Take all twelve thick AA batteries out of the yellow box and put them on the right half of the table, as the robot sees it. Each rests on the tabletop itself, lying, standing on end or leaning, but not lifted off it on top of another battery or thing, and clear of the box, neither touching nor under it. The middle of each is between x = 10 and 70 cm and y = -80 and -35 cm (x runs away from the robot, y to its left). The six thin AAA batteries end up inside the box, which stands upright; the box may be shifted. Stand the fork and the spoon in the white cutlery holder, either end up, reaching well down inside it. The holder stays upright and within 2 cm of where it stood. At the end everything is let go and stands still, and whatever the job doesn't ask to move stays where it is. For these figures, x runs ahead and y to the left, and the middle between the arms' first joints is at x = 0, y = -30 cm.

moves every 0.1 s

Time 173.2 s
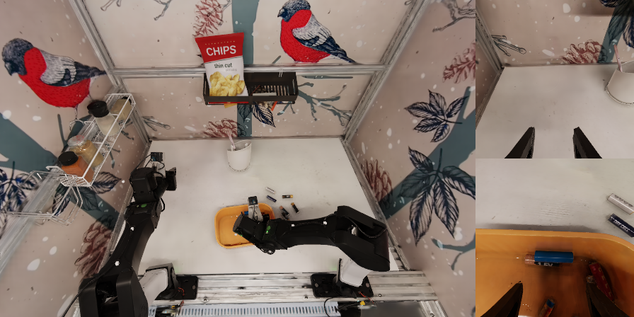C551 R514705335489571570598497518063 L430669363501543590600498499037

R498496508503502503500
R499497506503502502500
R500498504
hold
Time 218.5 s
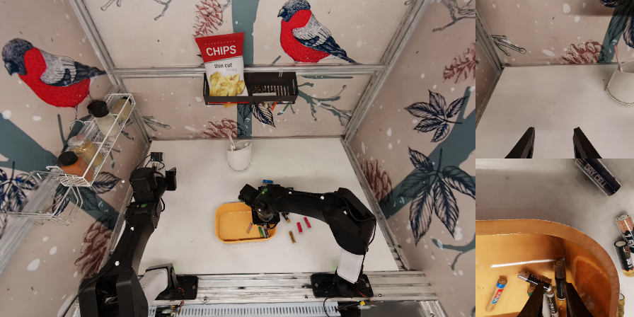C551 R528708334512598517599487508020 L430669363501543590600498499037

R506521502499498497500
R507519501499499496500
R507518501499499496500
R507517502499499497500
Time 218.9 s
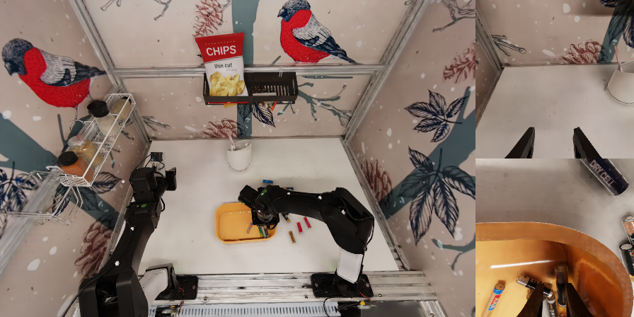C551 R528710334512598518599487508020 L430669363501543590600498499037

R507516502499499497500
R507515501499499496500
R507514500499499496500
R507513500499499496500
R507513501499499496500
R507513501499499496500
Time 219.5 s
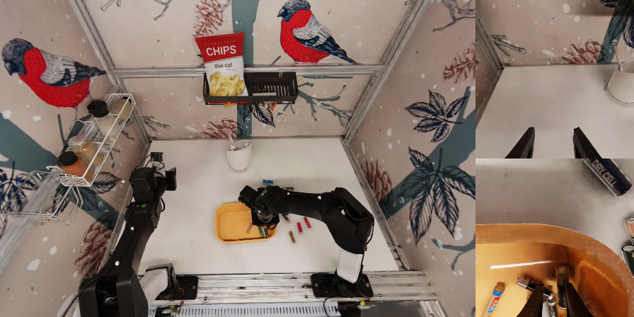C551 R528710334511598518599487509020 L430669363501543590600498499037

R507513500499499496500
R507513499499499496500
R507512499499500496500
R507512499499500496500
R507512499499500496500
R507512499499500496500
R507512499499500496500
R507504499498501496500
R507496499498501496500
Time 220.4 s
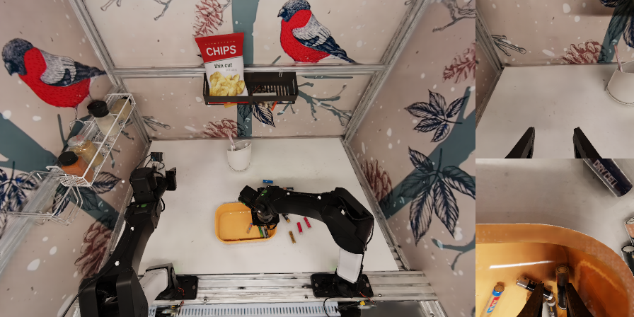C551 R528711334512598518599486510020 L430669363501543590600498499037

R506497500498501497500
R505498500499501497500
R504498500
R503498500
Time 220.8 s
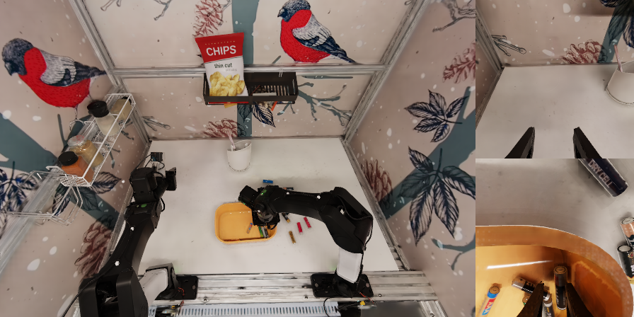C551 R529711334514598517598485509020 L430669363501543590600498499037

R502497500
R502497500
R501497500
R500497501
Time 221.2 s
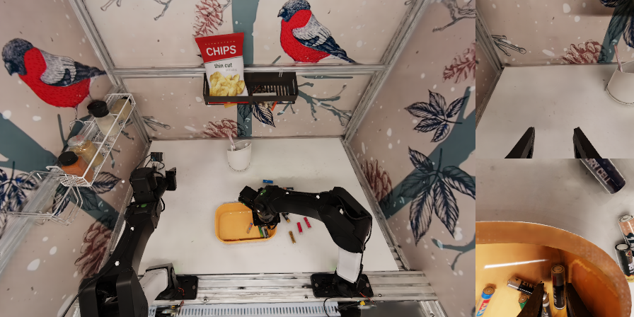C551 R530711334516597516598483510020 L430669363501543590600498499037

R499497502
R498497502
R498498501
R498498501
R498498501
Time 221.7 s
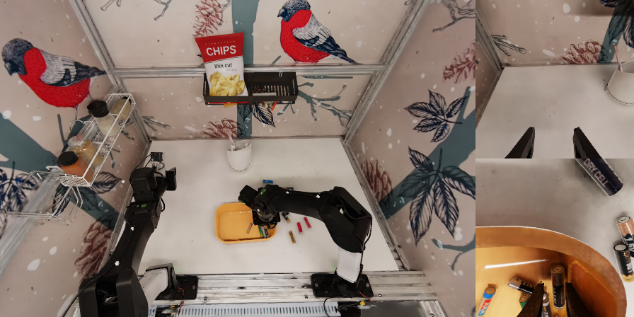C551 R530710334515597516598483509020 L430669363501543590600498499037

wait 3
R502499500
R505499500
R505501500
R504503500
R503505499
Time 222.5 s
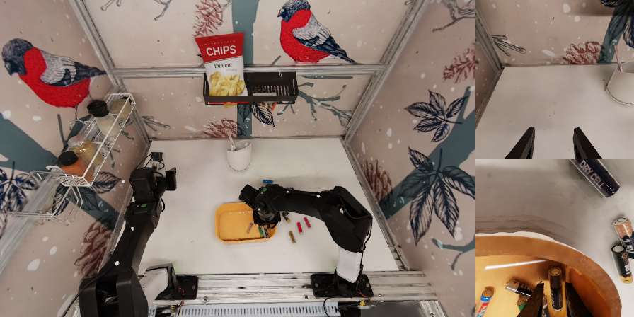C551 R531711335516597516598483508020 L430669363501543590600498499037

R501506499
R501508500
R501509500
R501510499
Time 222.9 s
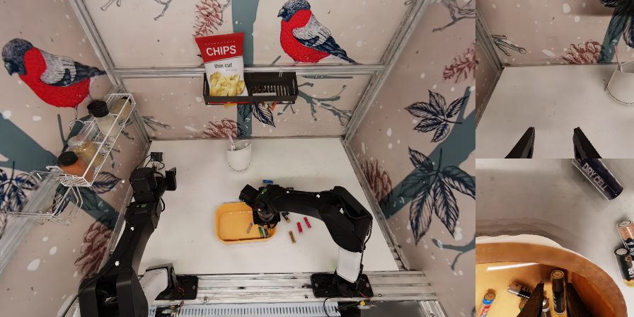C551 R530711335514597517598484508020 L430669363501543590600498499037

R501511498
R502510498
R502510498
R503510497
R503510497
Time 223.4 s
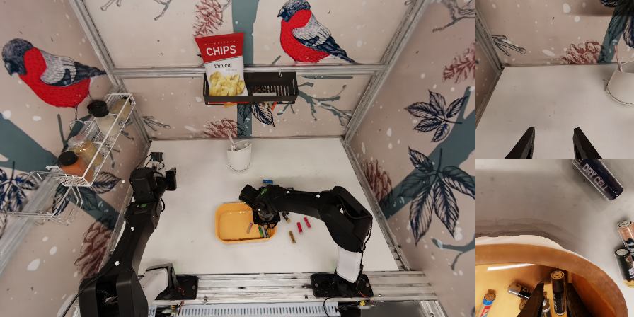C551 R530711335514597517598484508020 L430669363501543590600498499037

R503510497
R502508498
R501504498
R501502498
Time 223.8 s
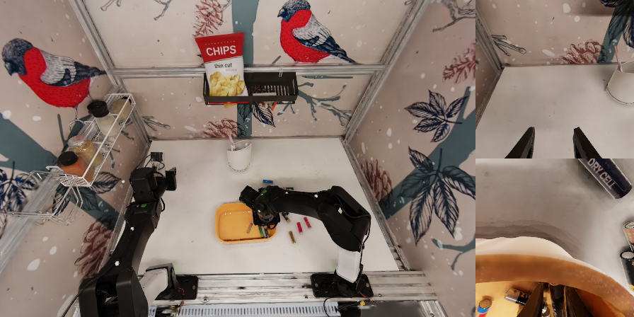C551 R530713335514597517598484509020 L430669363501543590600498499037

R501502499
R501502499
R501502498
R501502498
R501502498
R502502498
R502502498
R502502498
R502502498
R502502498499500500488
R502502498499500500488
R503501499499500499493
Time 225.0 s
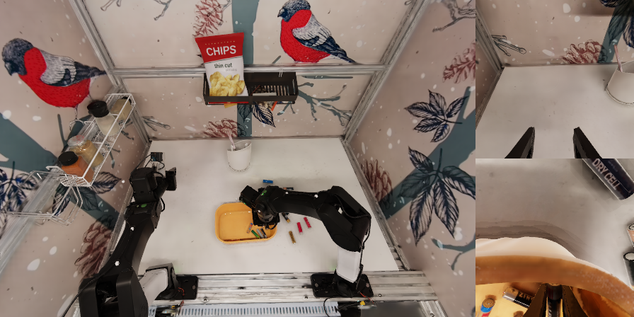C551 R530713335513598517599485509013 L430669363501543590600498499037

R504501498
R503491497
R502482496
R502459496499501498504
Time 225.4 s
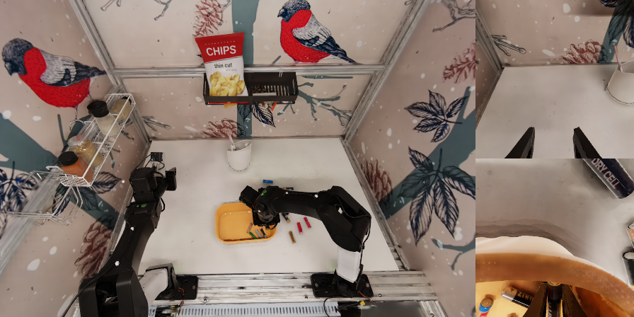C551 R530713334515598516598484509013 L430669363501543590600498499037

R501437497
R497428502
R499428502503501503500
R504449497
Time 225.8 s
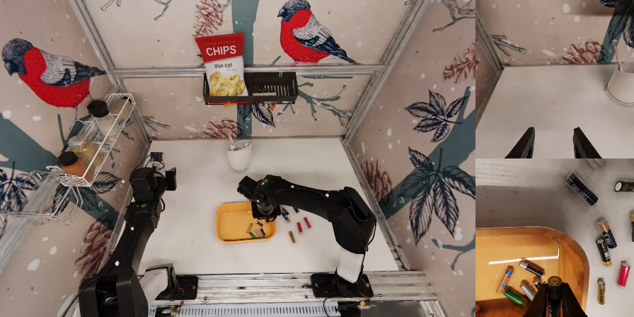C551 R529698336514598516598484509013 L430669363501543590600498499037

R506467495
R505478497
R501481500
R499481501502501502500
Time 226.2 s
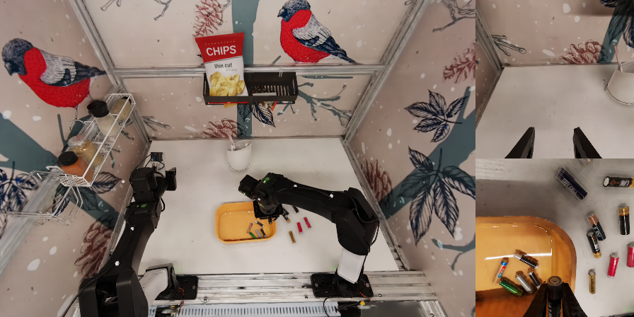C551 R531696334517598514598481509013 L430669363501543590600498499037

R497481502503501503500
R497482503503501503500
R498486502503501503500
R499492501
